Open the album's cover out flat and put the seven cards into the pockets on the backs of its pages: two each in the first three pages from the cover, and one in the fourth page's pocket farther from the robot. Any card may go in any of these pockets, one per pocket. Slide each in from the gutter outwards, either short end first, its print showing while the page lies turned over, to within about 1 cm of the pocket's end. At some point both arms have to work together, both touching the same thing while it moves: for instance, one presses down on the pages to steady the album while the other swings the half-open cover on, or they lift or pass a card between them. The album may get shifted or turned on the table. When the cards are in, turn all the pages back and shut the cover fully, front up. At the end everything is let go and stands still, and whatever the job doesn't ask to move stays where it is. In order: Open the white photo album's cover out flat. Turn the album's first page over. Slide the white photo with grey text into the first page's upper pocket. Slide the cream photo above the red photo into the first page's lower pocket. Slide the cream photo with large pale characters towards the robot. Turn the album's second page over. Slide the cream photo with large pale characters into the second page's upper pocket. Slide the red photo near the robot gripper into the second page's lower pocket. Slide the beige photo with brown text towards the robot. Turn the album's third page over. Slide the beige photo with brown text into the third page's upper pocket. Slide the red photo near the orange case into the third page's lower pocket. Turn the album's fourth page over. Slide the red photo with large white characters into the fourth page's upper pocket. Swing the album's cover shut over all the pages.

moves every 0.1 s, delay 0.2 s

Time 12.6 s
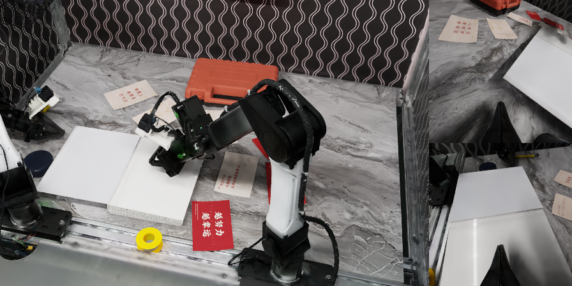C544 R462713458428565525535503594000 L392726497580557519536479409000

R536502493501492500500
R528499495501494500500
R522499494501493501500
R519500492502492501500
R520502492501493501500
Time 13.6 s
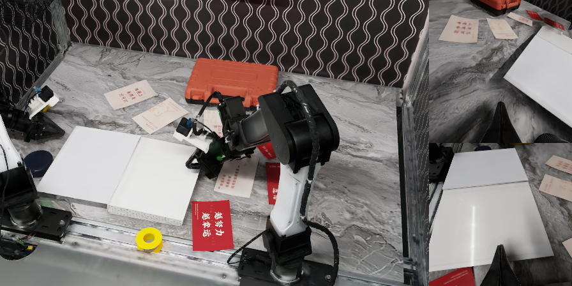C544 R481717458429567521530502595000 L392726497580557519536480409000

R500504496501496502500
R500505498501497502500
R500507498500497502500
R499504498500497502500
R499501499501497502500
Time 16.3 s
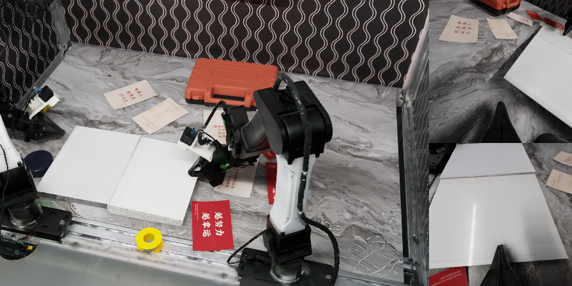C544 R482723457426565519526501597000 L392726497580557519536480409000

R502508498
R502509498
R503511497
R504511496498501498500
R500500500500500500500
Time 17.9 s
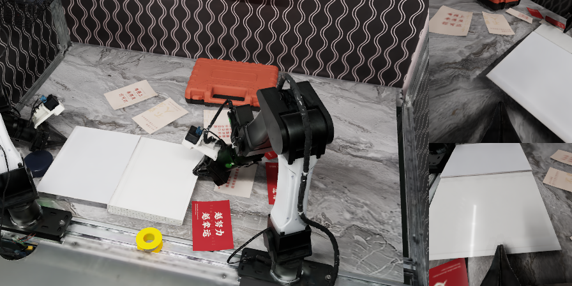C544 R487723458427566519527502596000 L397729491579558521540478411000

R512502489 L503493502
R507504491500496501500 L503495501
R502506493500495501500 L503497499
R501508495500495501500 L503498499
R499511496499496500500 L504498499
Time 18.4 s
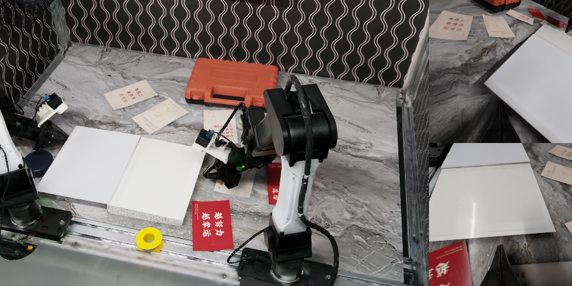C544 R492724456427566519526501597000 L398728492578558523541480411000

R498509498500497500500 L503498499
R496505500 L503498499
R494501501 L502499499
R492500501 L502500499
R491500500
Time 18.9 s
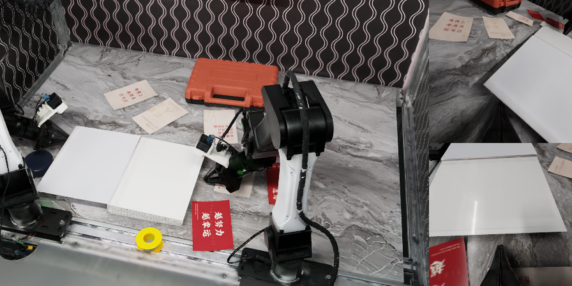C544 R492727455427566516523502597000 L399728492579557523541480411000

R493500500
R496501500
R498501500
hold
R498501500
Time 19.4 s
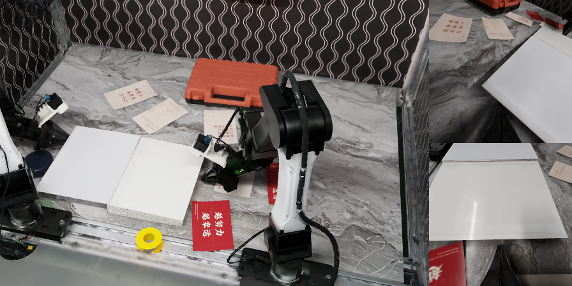C544 R490727456426565516522500598000 L399728492579557523540480411000

R498501499
hold
hold
hold
hold
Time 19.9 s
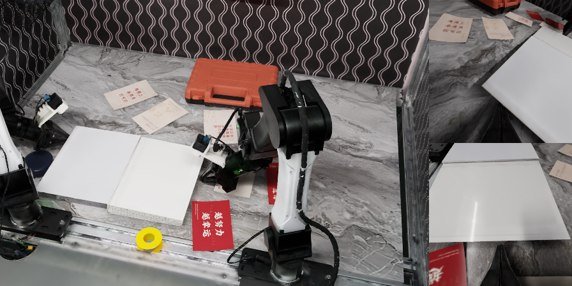C544 R490727455426565516522502597000 L399728492579557523541480411000

hold
R499500502
R496500502
R494500503
R493499504
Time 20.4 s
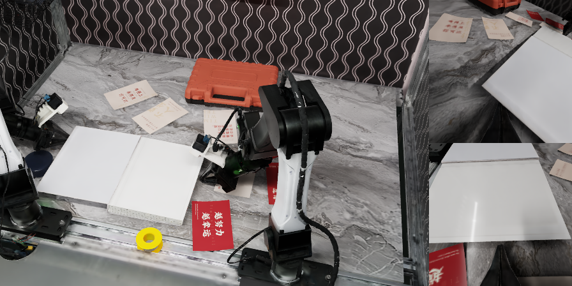C544 R489728455426566516522502597000 L399728492579557523541480411000

R494498506
R494497507
R496495507501500501500
R498493506501500502500
R499491505503500509500
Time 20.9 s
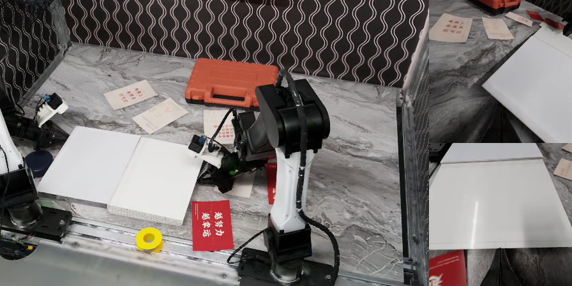C544 R487728455426566515522503597000 L399728492579557523541480411000

R499489505504500515500
R497486504506499522500
R496484502507499527500
R494480501507498526500
R493475502508498524500
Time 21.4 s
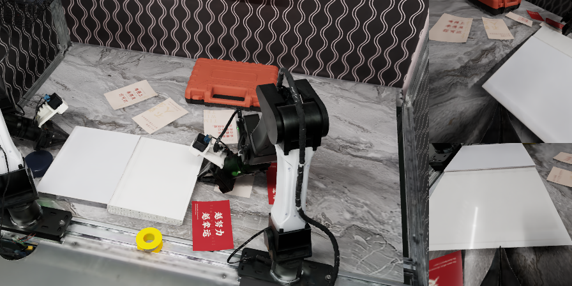C544 R487728456419555518524504597000 L399728492579557523541480411000

R492466505508497517500
R493463505506497510500
R490456505505497504500
R488449506504497499500
R481444506502497494500
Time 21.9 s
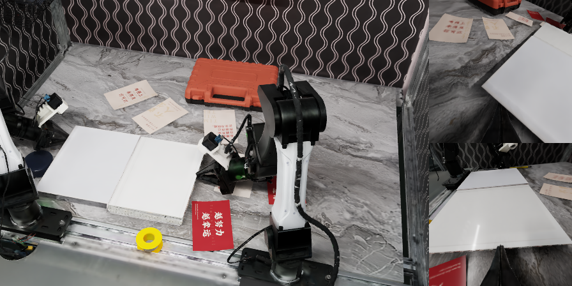C544 R486721456411542520524505597000 L399728492579557524541481411000

R479448504497499489500
R475455502493501486500
R472459502490503484500
R471467503490504485500
R472471504492505487500
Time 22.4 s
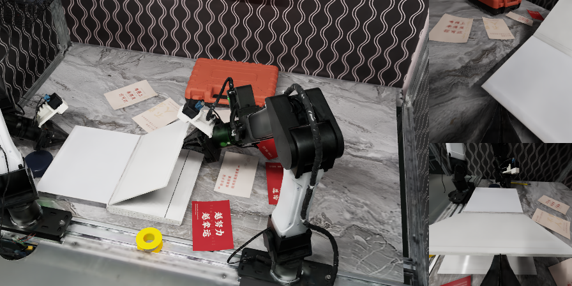C544 R474698460414548517518497598000 L399728492579557524541481411000

R479480503493505490500
R484487504494505492500
R494497504495504494500
R500500503497504496500
R503500502498503498500
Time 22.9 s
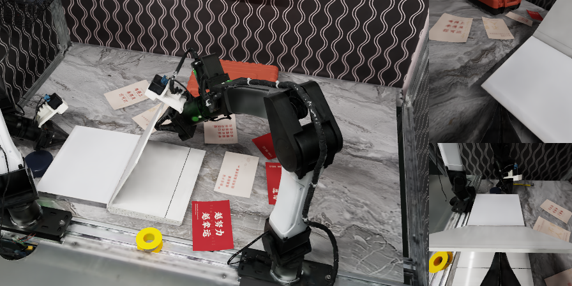C544 R463688462420557516520501598000 L399728492579557523541480411000

R502497502
R501496502
R500495503
R500495503
R500495503
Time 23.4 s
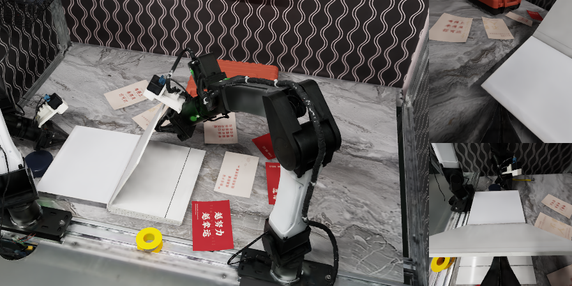C544 R464689461421560516522503598000 L399728492579557523541480411000

R500496502
R500498501
R500498501
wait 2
R494496502501500500540
R487494503501500500540
R474489505501500500540
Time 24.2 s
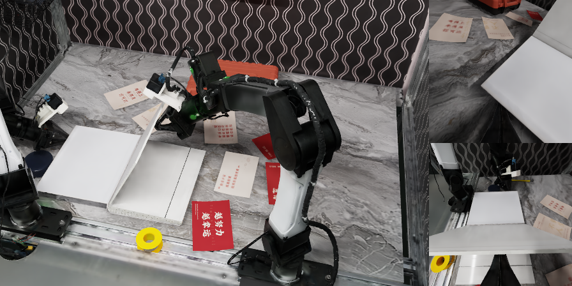C544 R463688462421559517522502597014 L399728492579557523541480411000

R464490505499499500540
R472495504498500499540
R472500505498501499528
R469503506498502499512
R462503508498501499505
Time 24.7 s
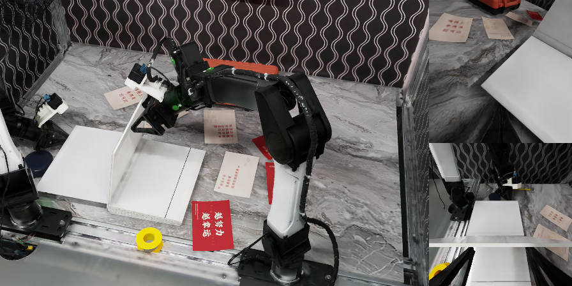C544 R452682464420558517521500598088 L399728492579557523541480411000

R458506509
R458507511
R461509511
R462515511
R462520511
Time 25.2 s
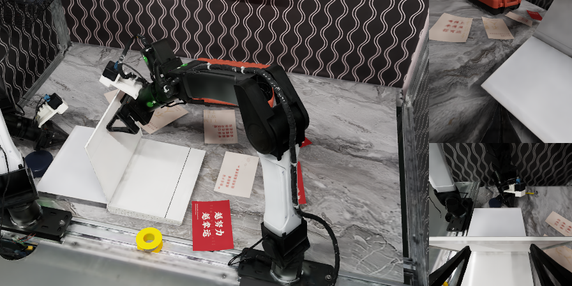C544 R436684467421560515520502598092 L399728492579557523541480411000

R469519510
R471524509
R472527509
R473531509502502501500
R475535508
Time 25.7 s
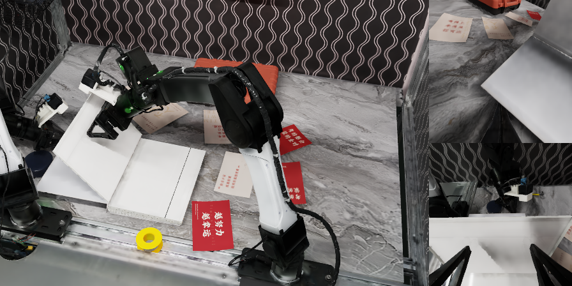C544 R425692470422561515521503598092 L399728492579557523541480411000

R498527510500509499500
R518518513500515498500
R525509512500515498500
R533505512499517497500
R538496516500519498500
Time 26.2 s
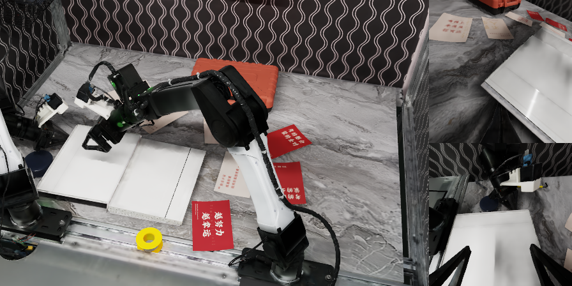C544 R424706471427565519529504596092 L399728492579557523541480411000

R535493515501517499500
R538496515500518499500
R540501514499519498500
R536503511499517498500
R538503512498518497500
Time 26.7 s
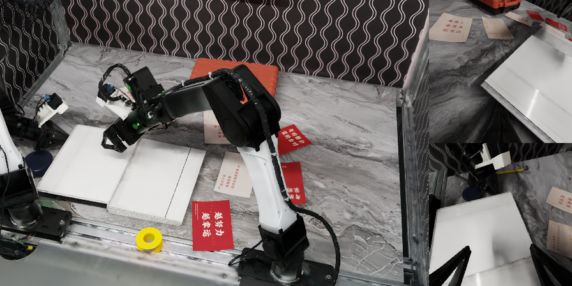C544 R437707476435569532549505587092 L399728492579557523541480411000

R540503512498519497500
R537502510498517497500
R542505510497518496500
R544507510496519496500
R540508507496517496500
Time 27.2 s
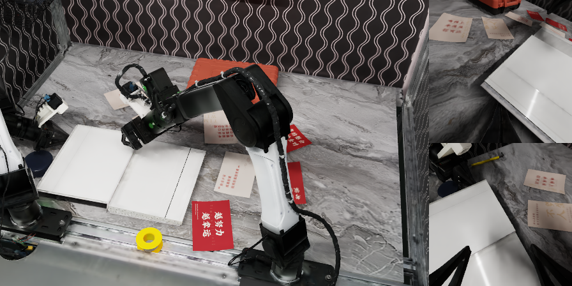C544 R450709480446573542566506575092 L399728492579557523541480411000

R543508507495518496500
R544508507495519496500
R540507505496517497500
R543508506495518497500
R545509506495519497500
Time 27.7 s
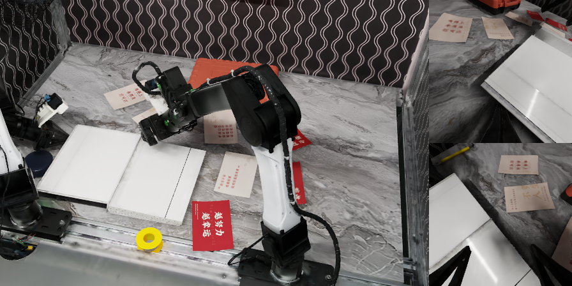C544 R464712485459578548581507559092 L399728492579557523541480411000

R540508504495517497500
R543509504495518497500
R544509504494519497500
R539508503495516497500
R543509504494518497500
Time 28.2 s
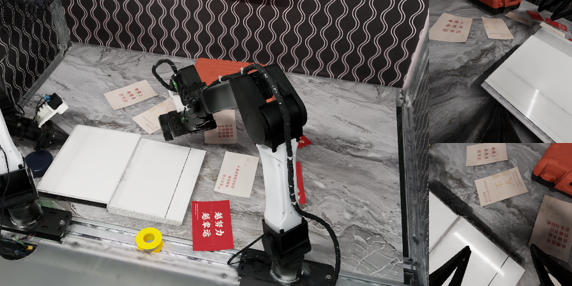C544 R478715489471582550591508540093 L399728492579557523541480411000

R544510504494518498500
R539509503494516498500
R538509504494516498500
R532510502495514498500
R528509503495512498500
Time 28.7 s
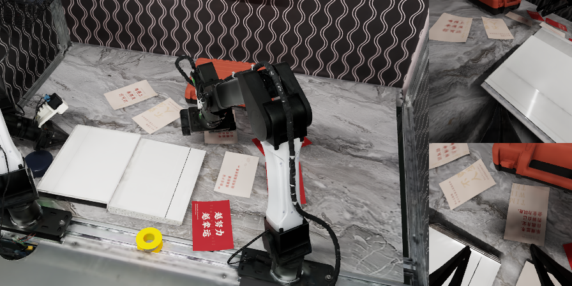C544 R493717492483585549598509519093 L399728492579557523541480411000

R525509503496511498500
R520509503496509498500
R515513501496506498500
R512515499497505497500
R511516499497504497500
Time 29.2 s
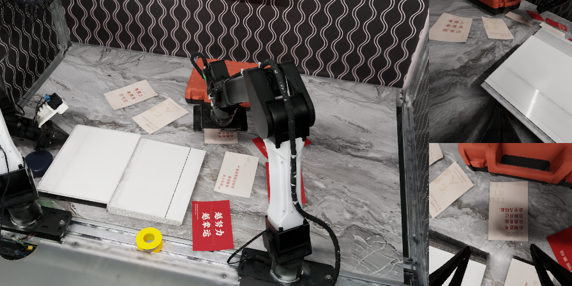C544 R500718494488587548599509507093 L399728492579557523541480411000

R510516499498504498500
R510516499498503498500
R510516500498503498500
R509515498498503498500
R508514498498502498500
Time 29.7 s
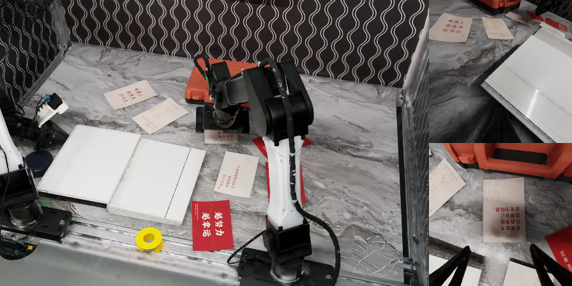C544 R501721495490588547599509504093 L399728492579557523541480411000

R506511497499502498500
R506511497
R506511497499501498500
R506511496498501497500
R506511496498501498500
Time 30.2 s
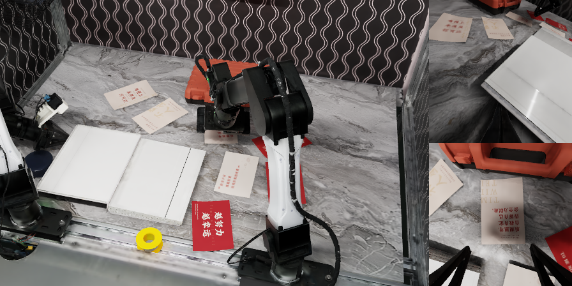C544 R502721495490588547600509503093 L399728492579557523541480411000

R505508497
R503504498
hold
hold
hold
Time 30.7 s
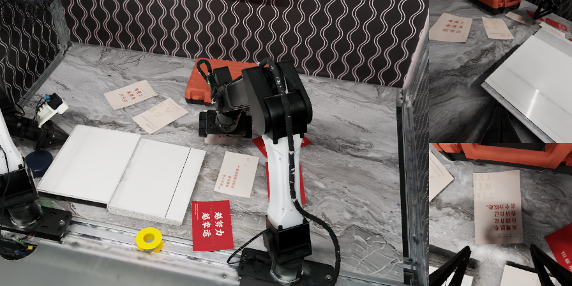C544 R503724494492589546600508502093 L399728492579557523541480411000

hold
R500503500
R500505500
R500508500
R500511500
R500509500
R500508500
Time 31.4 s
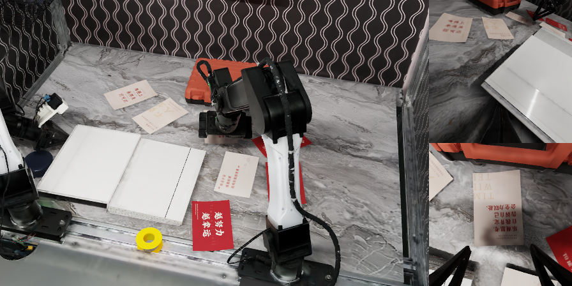C544 R503726494492589546600508502093 L399728492579557523541480411000

R500507501
R500506501
R500506500
R501505500
R501505499
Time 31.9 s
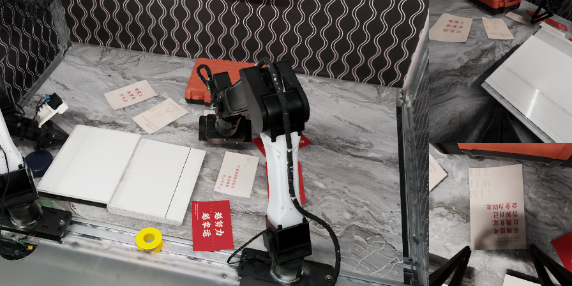C544 R503729494492589546600508502093 L399728492579557523541480411000

R501505500
R500505499
R500505500
R500505499
R501507498
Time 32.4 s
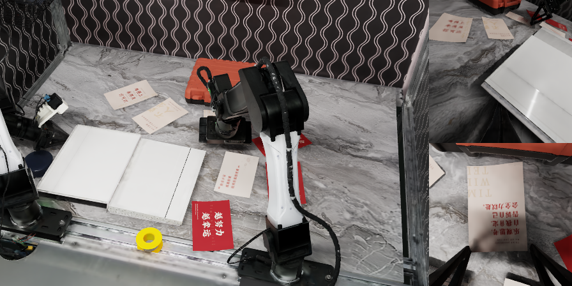C544 R503729495492588546600508502093 L399728492579557523541480411000

R500500500500500500500
hold
hold
hold
R499501497
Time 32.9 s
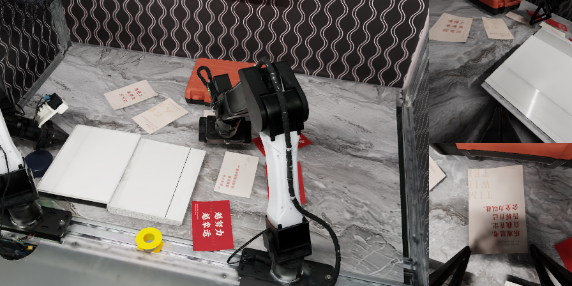C544 R503729495492588547600508502093 L399728492579557523541480411000

R498501495498501499500
R497501495
R497501496
R495500496
R493500496
R492500497
R492500497498501500500
R492500498499502499500
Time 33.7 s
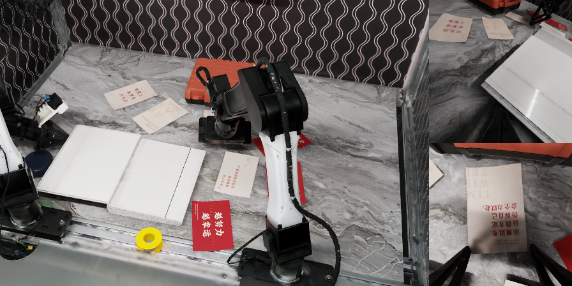C544 R503730495494588547600506500093 L399728492579557523541480411000

R492501498499502499500
R492501499499503498500
R493501499498503498500
R493502499498502498500
R493502498498502498500
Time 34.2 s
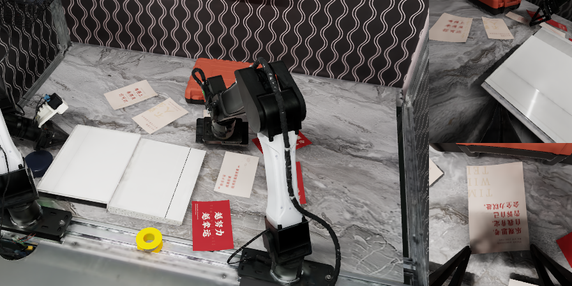C544 R502730494498588547600504498093 L399728492579557523541480411000

R493502498499502497500
R493503498498502497500
R493504498498502498500
R495505497498502497500
R497506496498502497500
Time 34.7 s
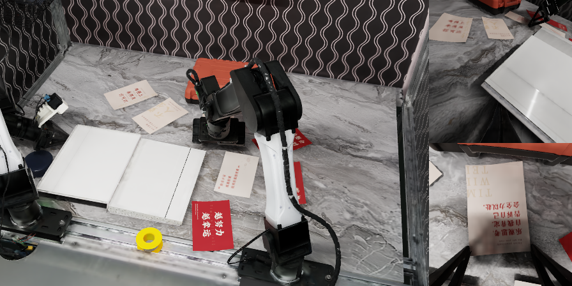C544 R500730495501588548600501495093 L399728492579557523541480411000

R497506496498501497500
R498506496497501498500
R498506496497500498500
R499506495497500498500
R499507495497500498500
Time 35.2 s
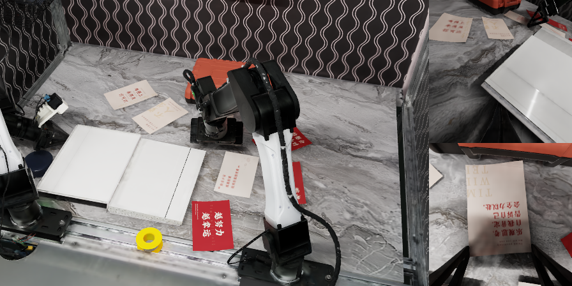C544 R500730495503587548600500494093 L399728492579557523541480411000

R499507494497500498500
R499507494497500498500
R500507494497499499500
R500506494497499499500
R501506494497499499500
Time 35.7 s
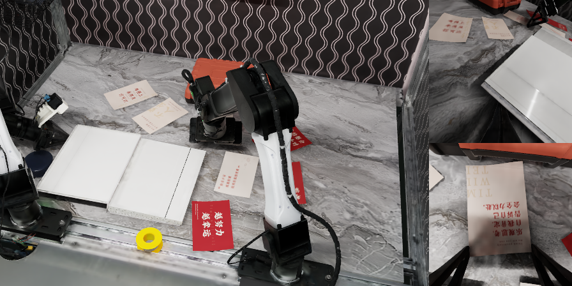C544 R499730496504587549600499493093 L399728492579557523541480411000

R501506495497499499500
R500506495497499499495
R500506495497499499495
R501506495497499500494
R501506495497499500495
R501506495497499500495
R501506495497499500507
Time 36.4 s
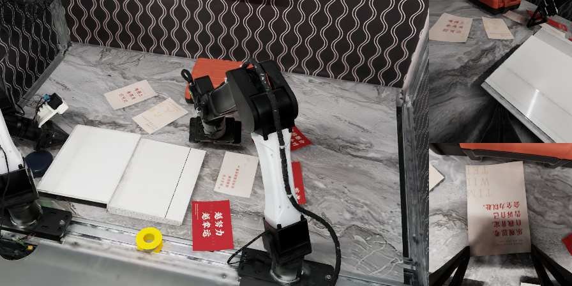C544 R499730496504587549600499493091 L399728492579557523541480411000

R501506495
R501506495
R501506495
R501506495
R501506495
R501506495
R501506495
R501502493499499499500
R501499492
R501497489500499499500
R501496487
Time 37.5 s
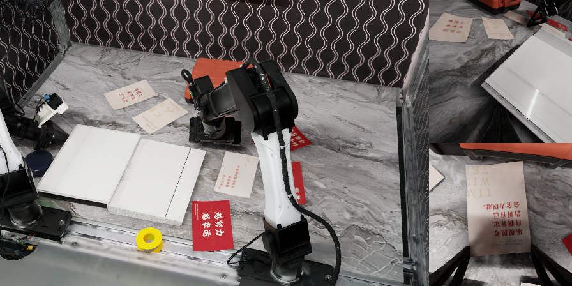C544 R499730496504587549600499493091 L399728492579557523541480411000

R501495484
R501494482
R501487481500499500500
R501480482501499500500
R502470486504499500500
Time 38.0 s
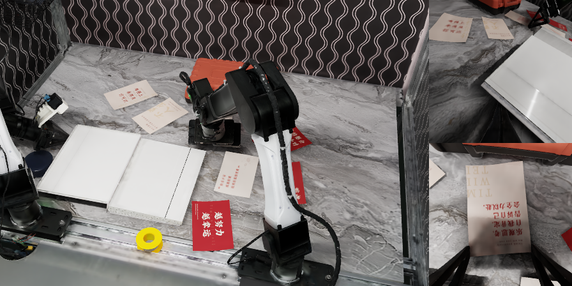C544 R498730493505587549600498493091 L399728492579557523541480411000

R501460492507500500500
R500452497508498501500
R497447501508496502500
R494454499506489503500
R490462498505482503500
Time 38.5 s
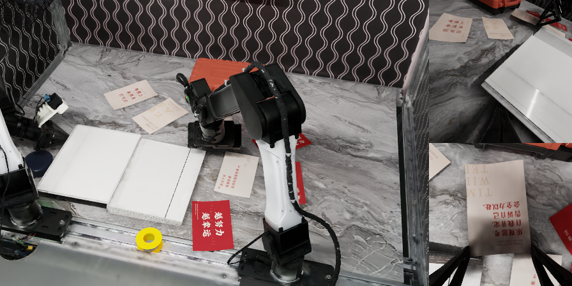C544 R499724486506588548600496496091 L399728492579557523541480411000

R485469496504476505500
R483474494503474505500
R483478492502472505500
R482478492501472505500
R482478492501471505500
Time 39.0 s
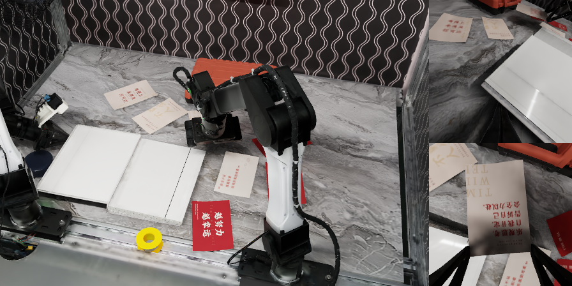C544 R495719482494589545598496520091 L399728492579557523541480411000

R483477491502471505500
R482476492503471505500
R482474493503471506500
R482474493503471506500
R481472494503471506500
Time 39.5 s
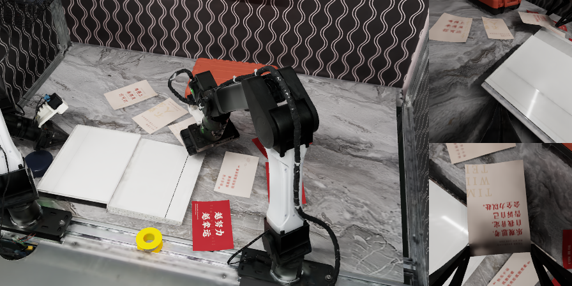C544 R491719476481592533586499550091 L399728492579557523541480411000

R480471496504471506500
R479471496504471506500
R480474494503471505500
R480478492502471505500
R482481492501473504500
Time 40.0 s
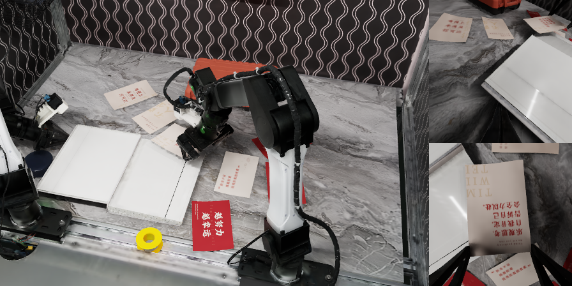C544 R486716472472593522566502575091 L399728492579557523541480411000

R483485491501475504500
R483485492501478504500
R486485495502484505500
R486484497502485505500
R486484497502486506500
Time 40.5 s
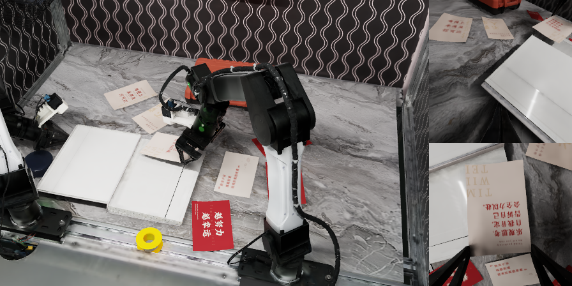C544 R483715468469594511544505590091 L399728492579557523541480411000

R485484497502484505500
R485484496502485505500
R487484498502488506500
R490485500502492506500
R491485502503495506500
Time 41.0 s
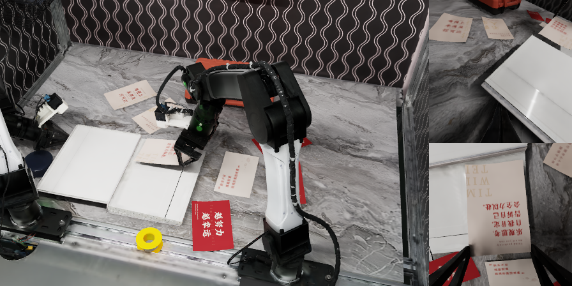C544 R481715466468595505531505595091 L399728492579557523541480411000

R491485503503497506500
R491485504503498507500
R491485504503498507500
R492486504503498506500
R494487505504499505500
